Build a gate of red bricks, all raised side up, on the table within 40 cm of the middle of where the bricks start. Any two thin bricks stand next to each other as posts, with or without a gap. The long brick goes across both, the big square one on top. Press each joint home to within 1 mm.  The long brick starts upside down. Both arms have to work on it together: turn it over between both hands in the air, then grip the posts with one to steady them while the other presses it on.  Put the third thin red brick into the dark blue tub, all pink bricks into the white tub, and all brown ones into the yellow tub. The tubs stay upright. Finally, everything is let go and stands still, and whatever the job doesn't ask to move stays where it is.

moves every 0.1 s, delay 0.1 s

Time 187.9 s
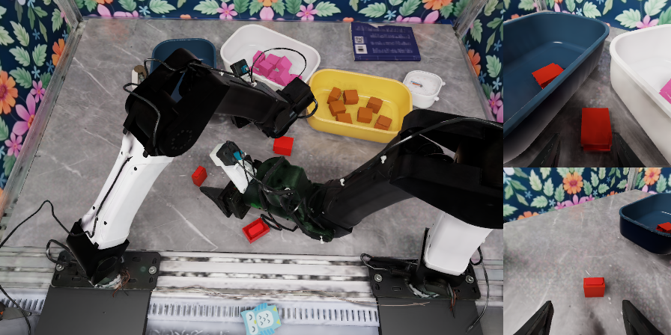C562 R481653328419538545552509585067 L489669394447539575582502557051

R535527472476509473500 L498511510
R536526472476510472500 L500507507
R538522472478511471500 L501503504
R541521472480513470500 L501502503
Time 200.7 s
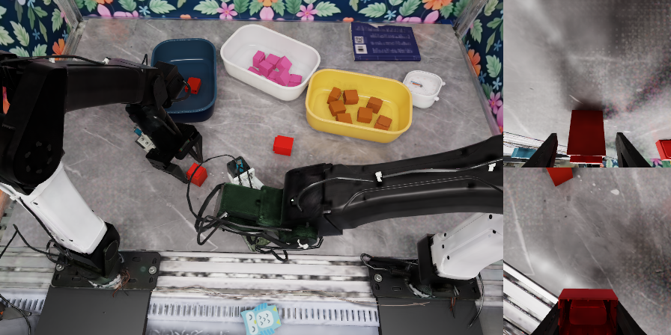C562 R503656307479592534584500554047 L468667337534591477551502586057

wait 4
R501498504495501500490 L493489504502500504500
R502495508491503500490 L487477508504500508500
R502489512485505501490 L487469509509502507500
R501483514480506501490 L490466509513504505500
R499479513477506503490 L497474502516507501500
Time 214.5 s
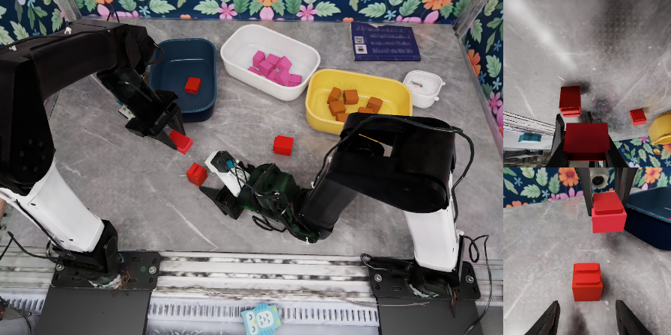C562 R477665334419533549552500585054 L463652347541589482552493585031

L498507479489500499490
L498505480490500500490
L497505481491500500490
L497504481491500500490
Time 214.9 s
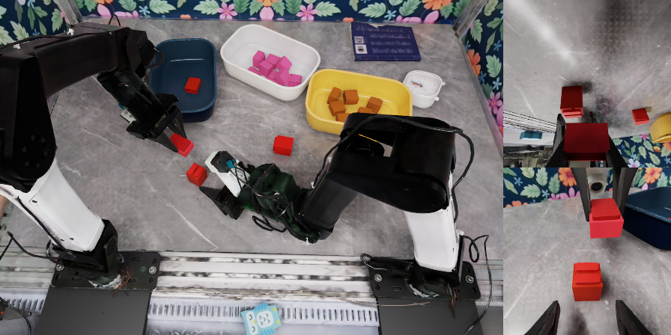C562 R477665334419533549552500585054 L463653346543588481552493585031

L497504480491500501490
L497503482491500501490
L497502486493500501490
L498501491495500501490
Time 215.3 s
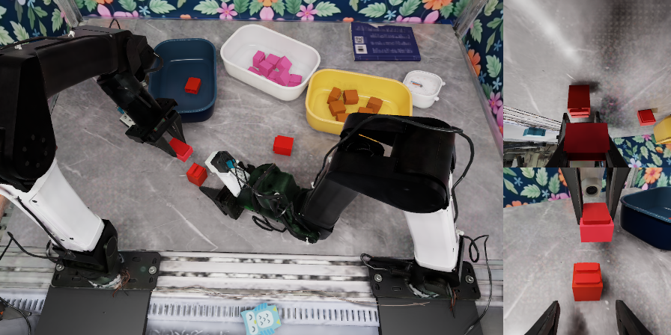C562 R477665334419533549552500585054 L462654343543587476553498585031

L499500494
L500500497
L500500499
hold
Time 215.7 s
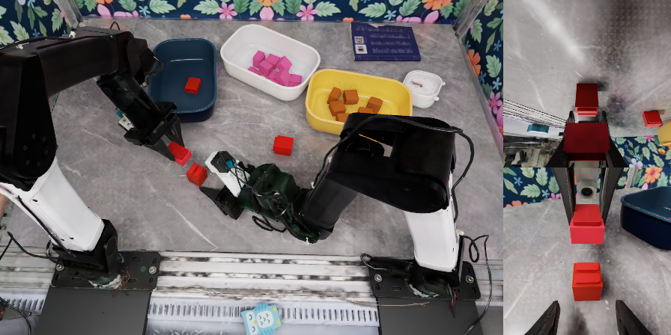C562 R477666334419533549552500585054 L462654341542587473553501585031

hold
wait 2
R492503504
R487506507500499501500
R485508508
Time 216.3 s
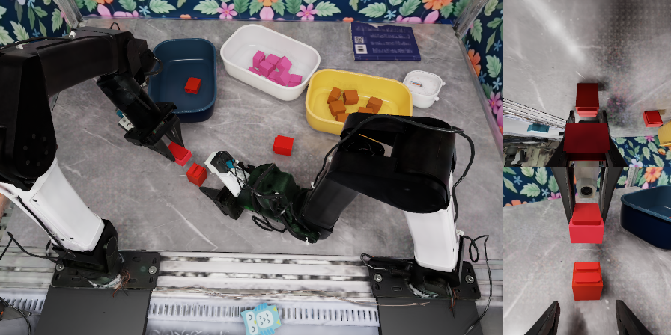C562 R477665334419533549552500585054 L462654341542587473553501585031

R486513509
R489517508500498498500
R489516507
R490515507
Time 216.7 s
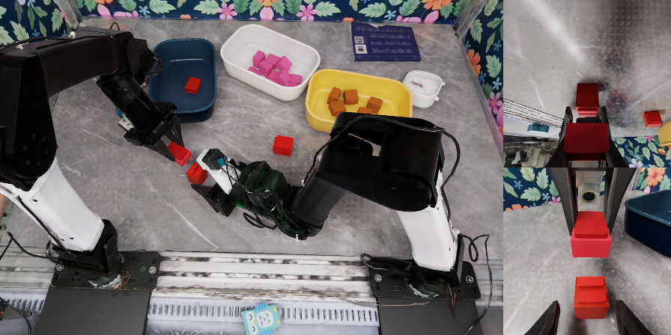C562 R472666336418531548551500586054 L462654341542587473553501585031

R494514507
R494514507
R495516508
R493517508
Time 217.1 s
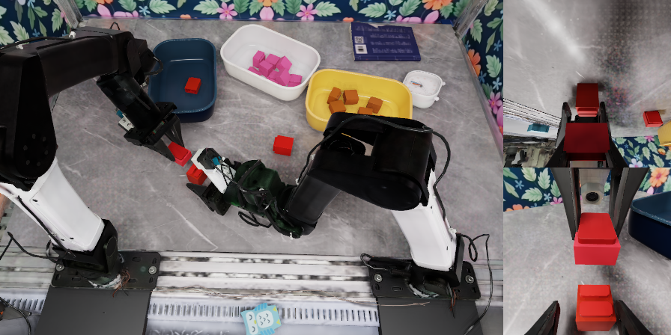C562 R470667337418531548550500586054 L462654341542587473553501585031

R495516508
R498514506
R500513505
R500513505
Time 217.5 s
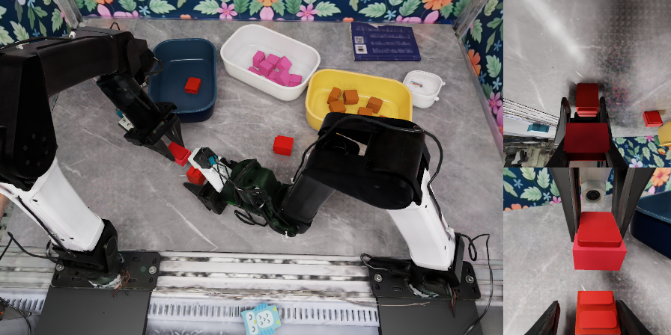C562 R468668337418531548550500586054 L462654341542587473553501585031

R500513505
R500513505499500498495
R501511504499500498495
R501505502500500499495
R499501501500499500495
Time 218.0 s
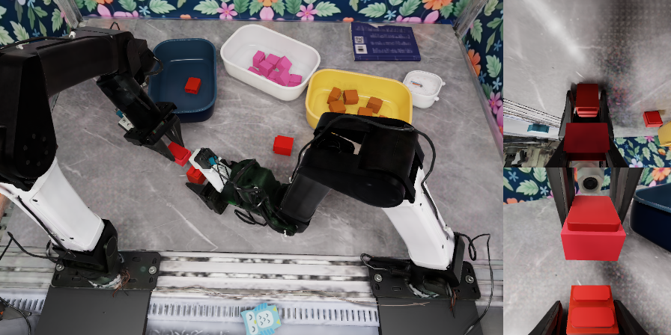C562 R468671339419533548550500586049 L462654341542587473553501585031

R499499500500500500495
R499500500500500500495
R500500500500500500495
R500500500500500500495
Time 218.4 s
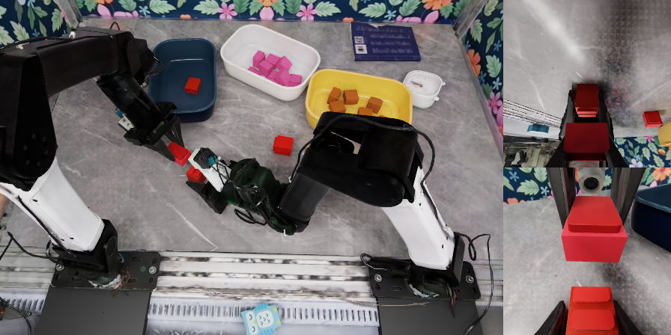C562 R468671339418533547550499587041 L462654341542587473553501585031

R500500500500500500495
R500500500500500500495
R500500500500500500495
R500500500500500500495
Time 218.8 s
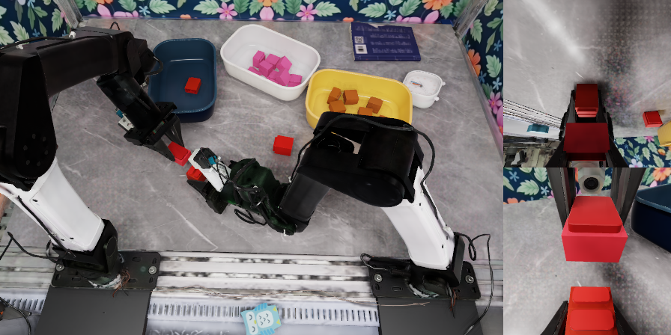C562 R468671339418533547550499587034 L462654341542587473553501585031

R500500500500500500495
R500500500500500500495
R500500500500500500495
R501500500500500500495
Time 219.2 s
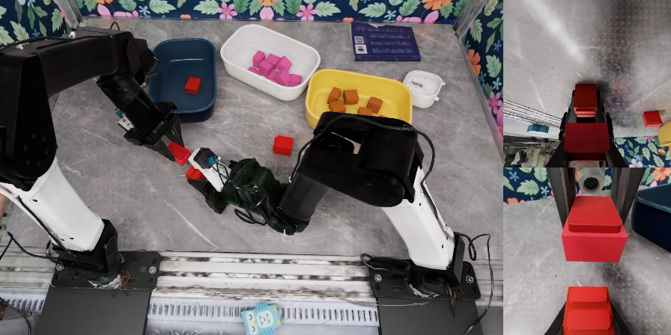C562 R468671339418533547550499587032 L462654341542587473553501585031

R500500500500500500508
hold
hold
hold
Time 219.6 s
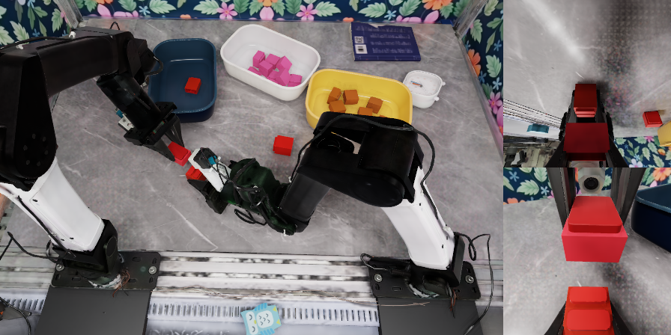C562 R468671339418533547550499587032 L462654341542587473553501585031

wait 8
L505501496500499500490
L509502493
L508502492
L509503491500499500490
L508504493
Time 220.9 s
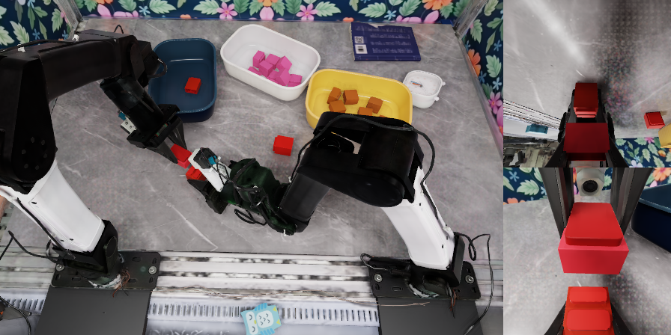C562 R468671339418533547550499587032 L464655340542587474552501586031

L509506493501498500490
L507505494
L505505496
L504506498
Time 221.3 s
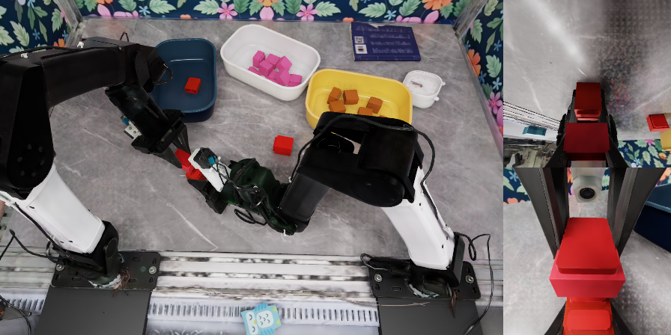C562 R468671339418533547550499587032 L465656338541588475551501586031

L505508497
L505508496
L504506497
L503503498
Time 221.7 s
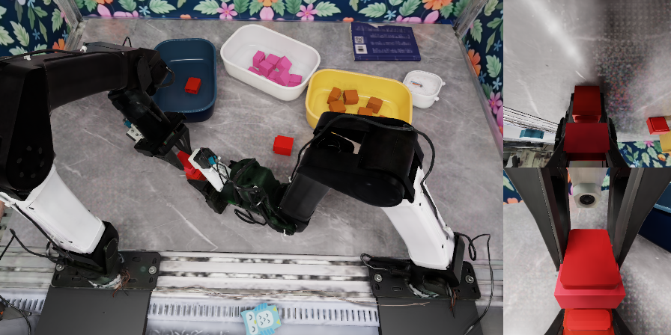C562 R468671339418533547550499587032 L466658338541588476550500587031

L502502497
L502502496
L502502496
L502501497
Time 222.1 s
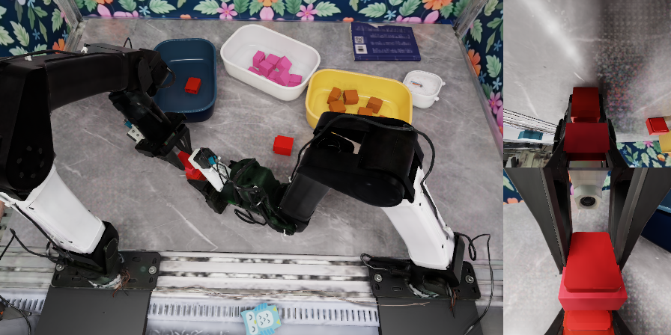C562 R468671339418533547550499587032 L466659338541588476550500587031

L501500498
hold
hold
hold
hold
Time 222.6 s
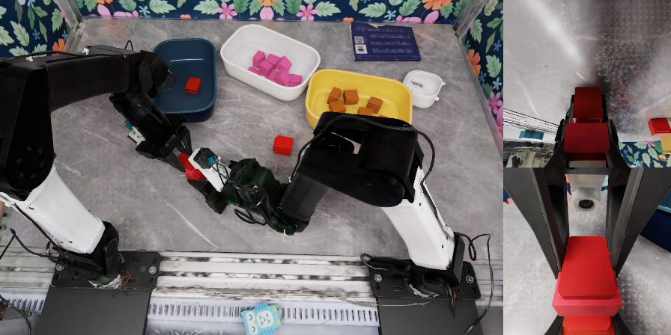C562 R468671339418533547550499587032 L467659338542587475550500586031

hold
L501501499
L503502499
L504503498500501500490
L505503499
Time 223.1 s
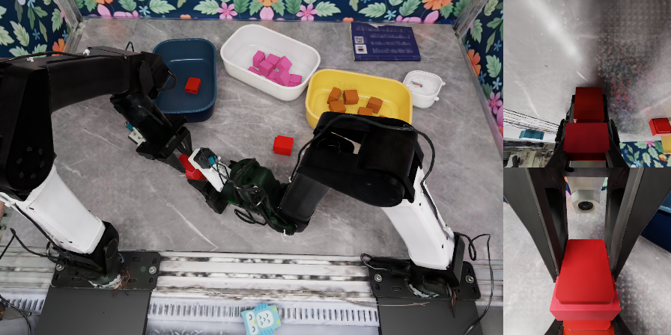C562 R468671339418533547550499587032 L467659337542587475551501586031

L503502500
L502502500
hold
hold
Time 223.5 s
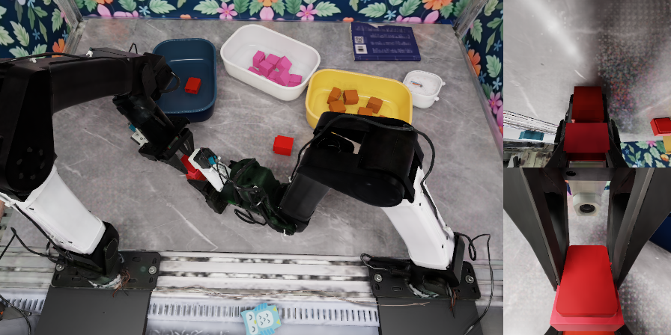C562 R468671339418533547550499587032 L468660337542587475551500586031

hold
hold
L500505500
L500509500
L500513500
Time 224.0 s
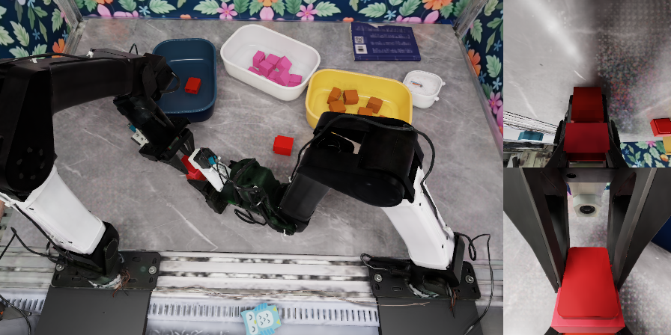C562 R468671339418533547550499587032 L468660337543587475551500586031

L499516501
L498515501
L498517500
L498518501
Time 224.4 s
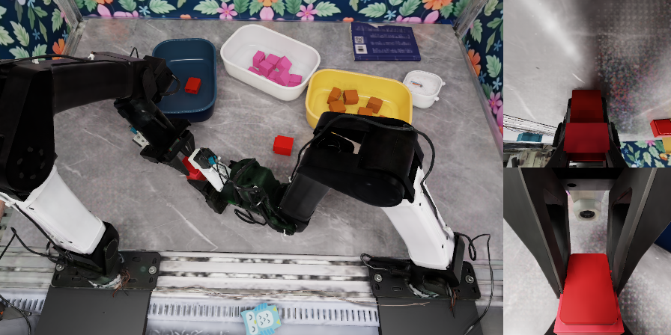C562 R468671339418533547550499587032 L468661337543587476551499586031

L498520500
L498523499
L498526500498501502490
L498527500498501502490
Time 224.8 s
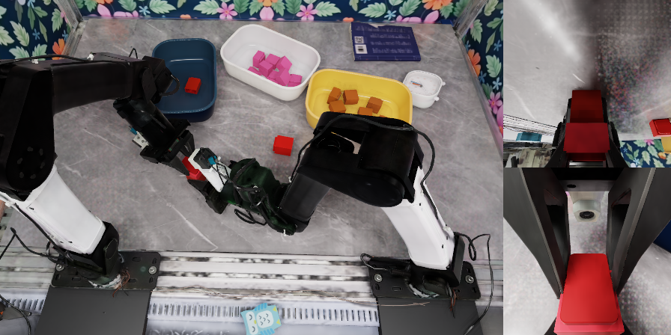C562 R468671339418533547550499587032 L468661337544587476550499587031

L498527499498502503490
L498527499499502503490
L498527499499502503490
L498527500499502503490
L498526501499502503490
L498526501499502503490
L498526500499502503490
L498527499499502503490
R500500500500500500490 L498522500499502503490
L499518500499502503490
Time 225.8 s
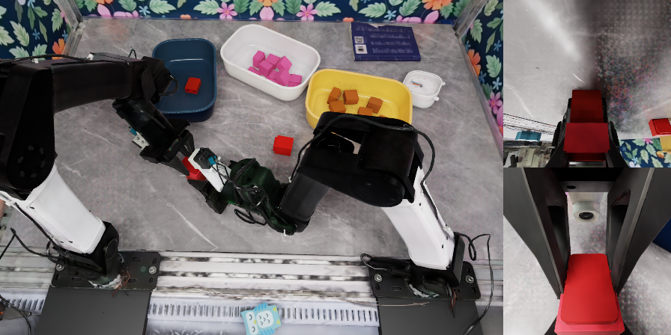C562 R468671339418533547550499587032 L468661337545586476549499587031

R500500500500500500504 L499515500499502503490
L499512500499502503490
L499509500499502503490
L500507500499502503490
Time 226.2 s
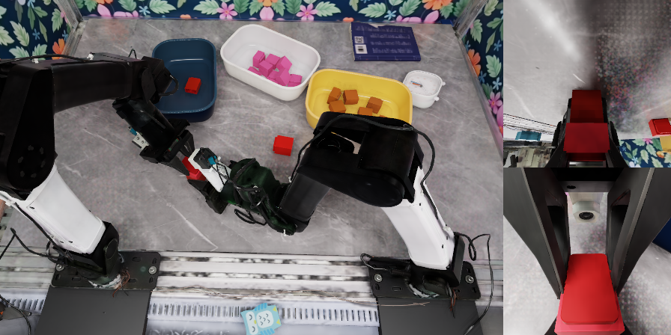C562 R468671339418533547550499587032 L468661337545586476549499587031

L500504501499502503490
L500504502500502503490
L500504502500502503490
L500504502
L500504502499502502532
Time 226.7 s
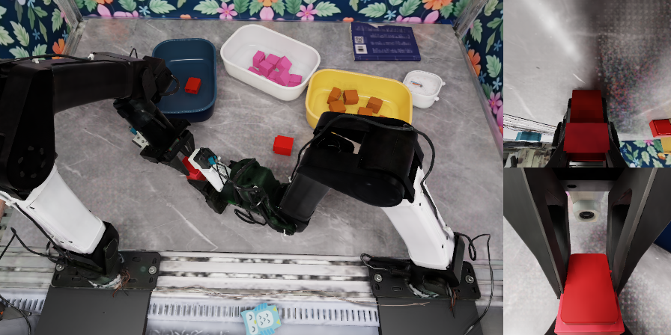C562 R468671339418533547550499587032 L468661337544587476550499587031

L500504502499502502532
L500504502500502502521
L498501503
L498499504
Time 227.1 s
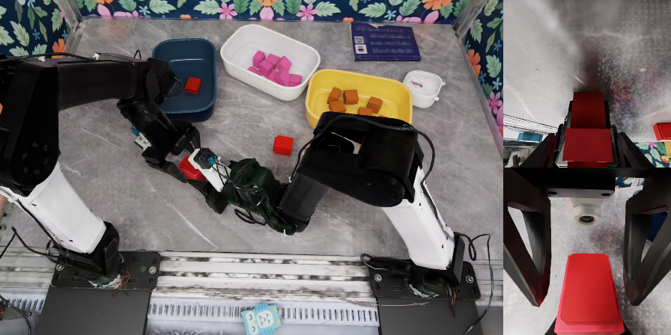C562 R468671339418533547550499587032 L469662336542587474551501586061

L499499503
hold
hold
hold
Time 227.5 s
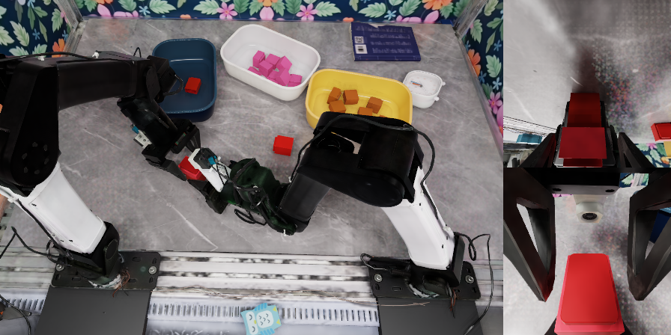C562 R468671339418533547550499587032 L469662337541587475552500586061

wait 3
L489495505501500503500
L478490511503499507500
L476478514505501509490
L478468513506502509490
L489471506507509503494
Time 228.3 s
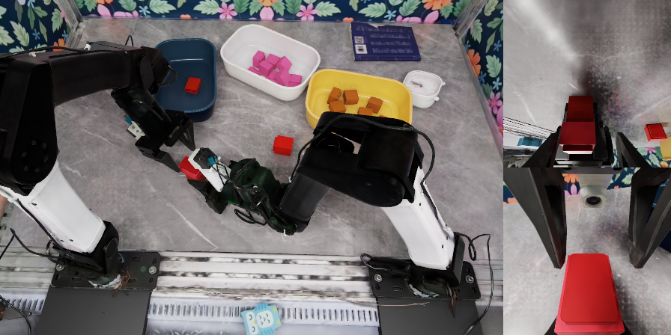C562 R468671339418533547550499587032 L464658343536591479552499585052

L496476500509515497500
L502484497509519494500
L506487498511521492500
L511487502513522490500
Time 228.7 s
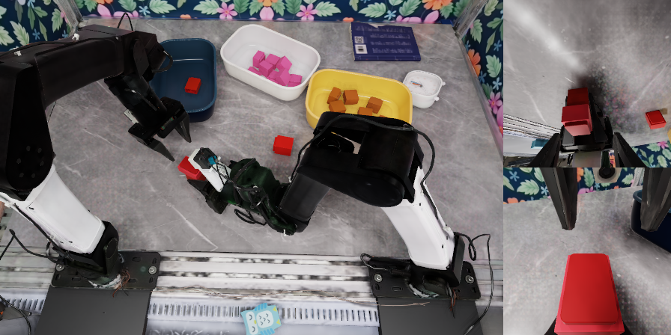C562 R468671339418533547550499587032 L463653343535592481563492577052

L514486504514523488500
L516487507515523487500
L518487509517523487500
L520489509518524487500
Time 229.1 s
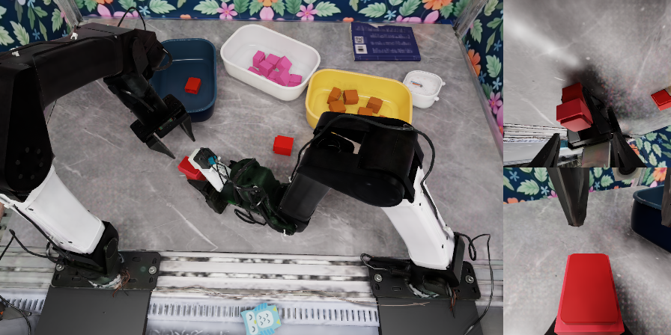C562 R468671339418533547550499587032 L466652344540590482577478559052

L521489510518524487500
L522490510518524487500
L522491511518523487500
L522492511519523487500
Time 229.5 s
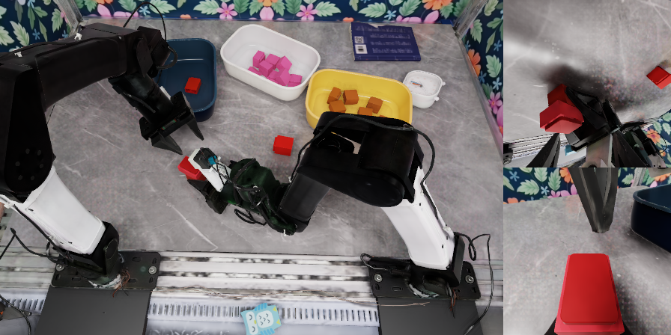C562 R468671339418533547550499587032 L470651345545588483585465540052

L522493512519523487500
L522494512519523487500
L522495511518523487500
L522496511518523487500
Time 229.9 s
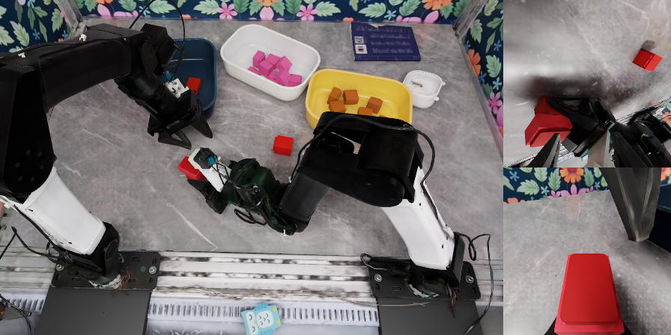C562 R468671339418533547550499587032 L474650347550585486586452515052

L523496511519523487500
L523495511519523487500
L523495511520523487500
L523495511520522487500
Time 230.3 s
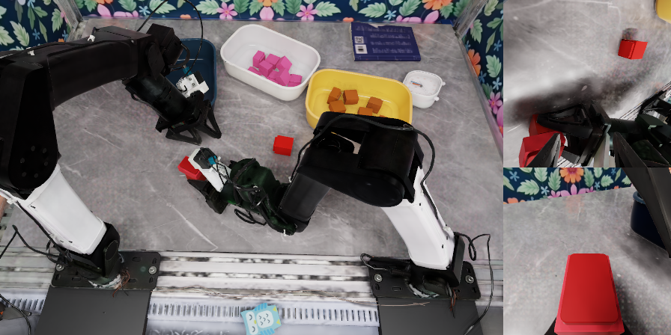C562 R468671339418533547550499587032 L479650348555582486582444489052

L523494512520522486500
L524494511520522486500
L524494511520522486500
L524493511521522486500
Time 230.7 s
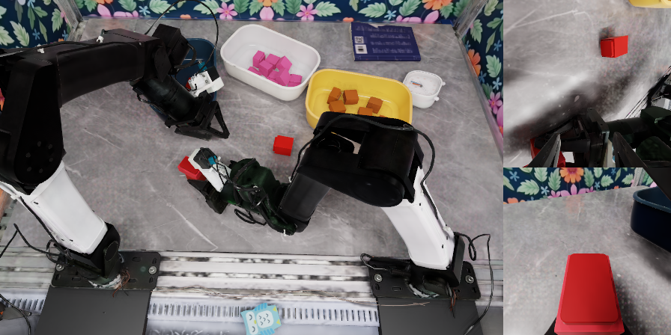C562 R468671339418533547550499587032 L484651350560579487572440465052

L524492512522522486500
L524492512523522486500
L524491513523522485500
L524491512523522485500
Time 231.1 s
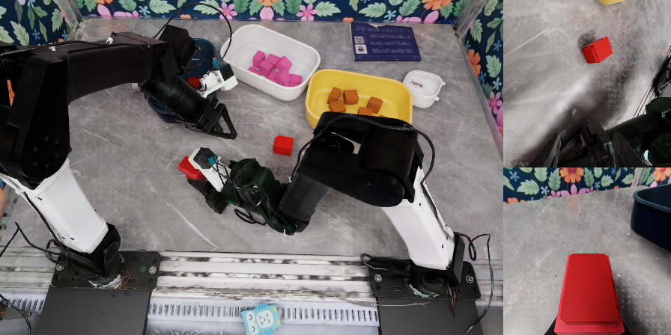C562 R468671339418533547550499587032 L488651351565575487556441442052

L524490512523521485500
L525490512523521485500
L525489512523521485500
L525490512523521485500
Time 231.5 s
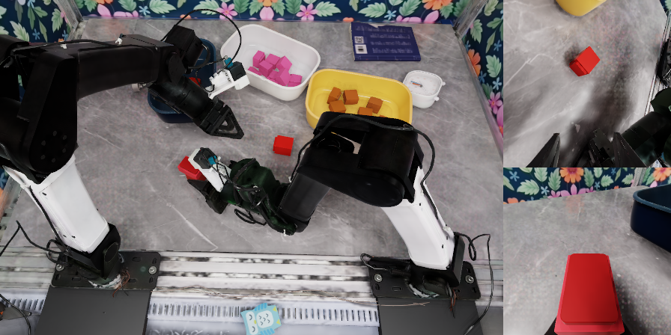C562 R468671339418533547550499587032 L493652354569571487538449423052

L524491511524521485500
L523492510524521485500
L523492509524521484500
L523492510524520484500
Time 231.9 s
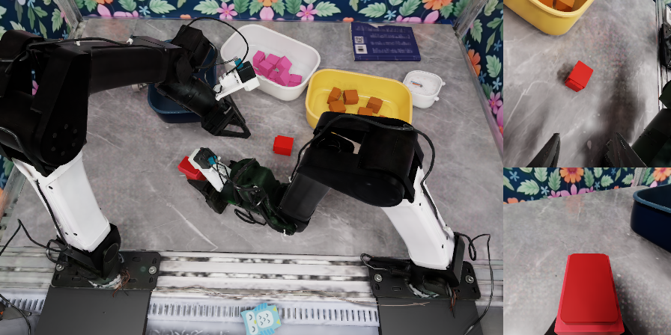C562 R468671339418533547550499587032 L498653356574566485515463408052

L523492509524520484500
L523493509525520484500
L522493508525520484500
L523497507522518485500
